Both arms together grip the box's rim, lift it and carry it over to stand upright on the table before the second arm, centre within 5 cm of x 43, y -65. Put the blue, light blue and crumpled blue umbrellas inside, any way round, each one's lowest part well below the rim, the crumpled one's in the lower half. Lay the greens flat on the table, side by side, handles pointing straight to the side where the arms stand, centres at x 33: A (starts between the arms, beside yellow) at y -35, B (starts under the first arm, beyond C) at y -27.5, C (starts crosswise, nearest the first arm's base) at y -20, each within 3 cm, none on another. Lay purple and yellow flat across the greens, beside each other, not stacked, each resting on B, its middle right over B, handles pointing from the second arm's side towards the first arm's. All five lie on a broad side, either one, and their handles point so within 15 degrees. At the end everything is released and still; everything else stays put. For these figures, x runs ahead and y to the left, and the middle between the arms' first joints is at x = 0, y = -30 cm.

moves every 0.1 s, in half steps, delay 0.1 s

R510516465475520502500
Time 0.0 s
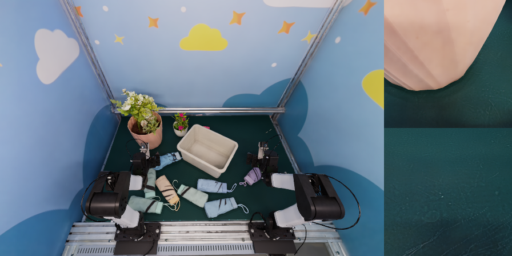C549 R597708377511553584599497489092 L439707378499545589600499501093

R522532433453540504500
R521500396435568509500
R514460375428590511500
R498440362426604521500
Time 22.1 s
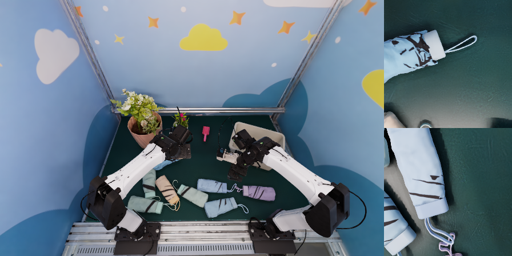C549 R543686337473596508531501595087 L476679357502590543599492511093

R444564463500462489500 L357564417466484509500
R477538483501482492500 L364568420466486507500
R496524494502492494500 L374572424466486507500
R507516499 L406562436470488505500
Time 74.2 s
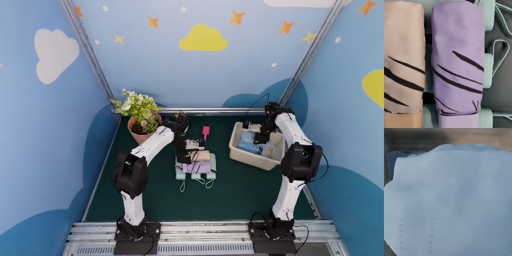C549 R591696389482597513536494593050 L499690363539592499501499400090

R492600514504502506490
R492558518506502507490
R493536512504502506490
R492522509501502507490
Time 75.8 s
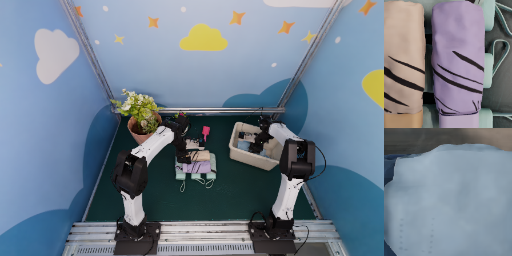C549 R590711389479597512537496593050 L499690363539592499501499400090

R501496503
R501496503
R499496502
hold
R501496503
R501496503
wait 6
R500500500500500500517
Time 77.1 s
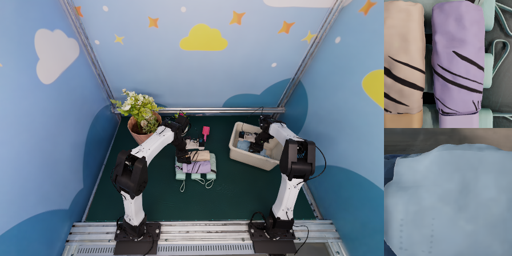C549 R590711389479597513537496593050 L499690363539592499501499400090

R500500500500500500517
R500500500500500500515
R499502497
R500504496
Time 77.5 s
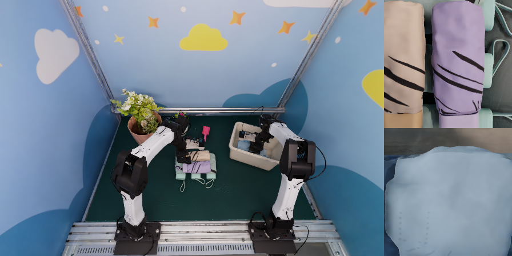C549 R590710389479597513537495593066 L499690363539592499501499400090

R500504496
R500480480493500501500
R497454466487500501500
R497404466485500500500
R499362471489500500500
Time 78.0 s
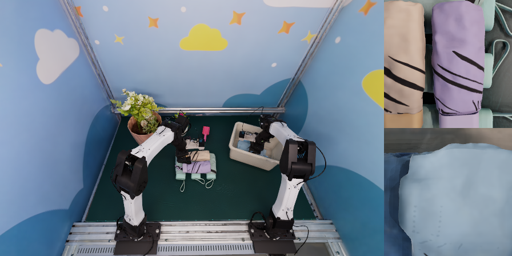C549 R590706387479597509537500593066 L499690363539592499501499400090

R499340471496506500500
R500342459498512499500
R501372420498522499500
R502396394502532501500
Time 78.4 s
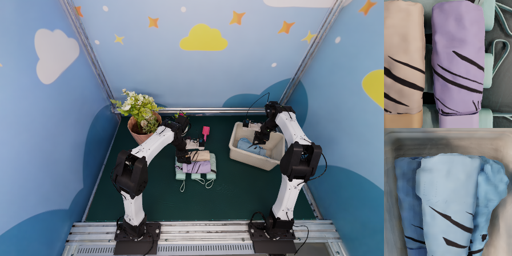C549 R590683388479597514541495591066 L499690363539592499501499400090

R504434358500538500524
R508464345501542498524
R509498347499540497513
R511518361502538496500
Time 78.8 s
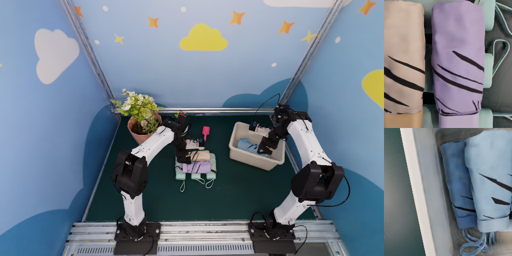C549 R589674362480597517556497583089 L499690363539592499501499400090

R513522399502530494500
R512520431502522494500
R513510471502512494500
R513510490501508494500
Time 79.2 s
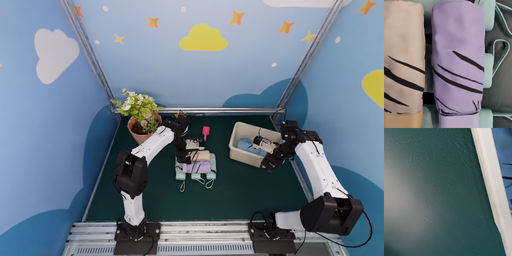C549 R589676346481597518565498576089 L499690363539592499501499400090

R511508500501506494500
R511508500501504494500
R509508499501504494500
R509508499501502494500
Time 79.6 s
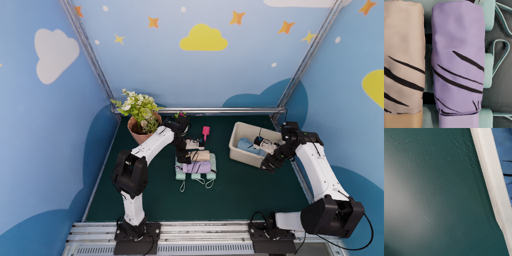C549 R589676347482597519566497575089 L499690363539592499501499400090

R509506499
R506502501
hold
hold
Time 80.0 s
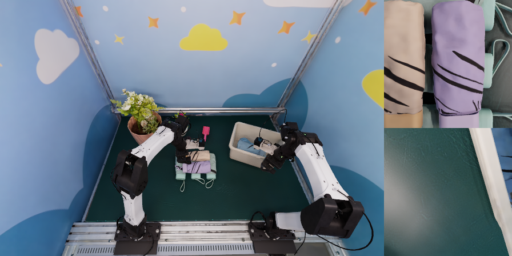C549 R590677347484597519567496574089 L499690363539592499501499400090

hold
hold
hold
hold
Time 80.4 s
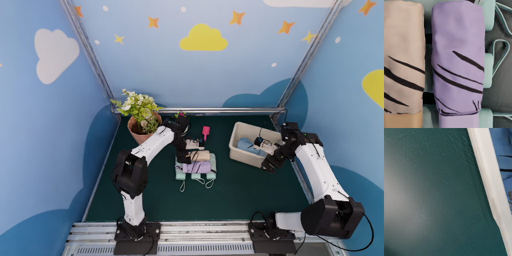C549 R590677347485597520567495574089 L499690363539592499501499400090

hold
hold
hold
hold
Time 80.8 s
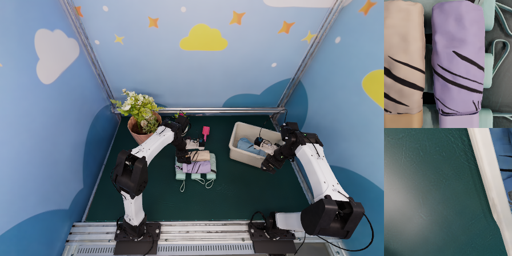C549 R590677347485597520567495574089 L499690363539592499501499400090

hold
hold
hold
hold
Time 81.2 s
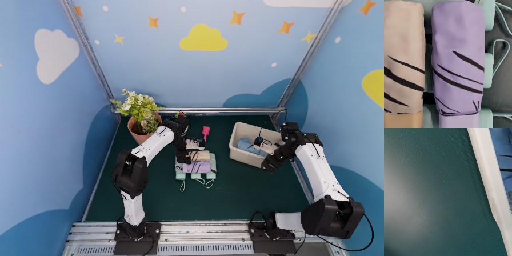C549 R591677347485597520567495574089 L499690363539592499501499400090

hold
hold
hold
hold
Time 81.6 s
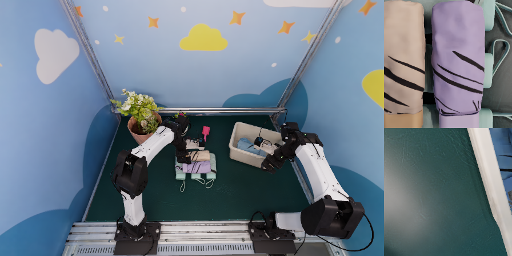C549 R591677347485597520567495574089 L499690363539592499501499400090

done
